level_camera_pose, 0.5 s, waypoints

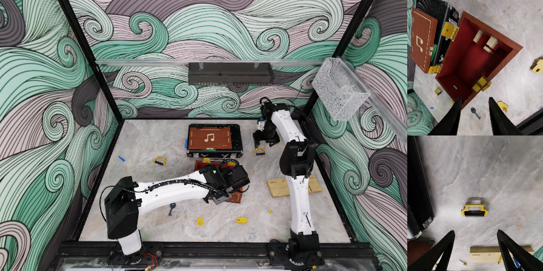R 306 798 617, 0 100 -1, 99 0 10, 73. L 51 719 350, 5 87 48, 45 41 -79, 46. Camera 871, 0 76 65, 100 0 0
R576700404500600499599500510073 L513680338505587548545541421046

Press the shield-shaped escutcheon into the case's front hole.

R576700404500600499599500510074 L513682340508598517507517402047
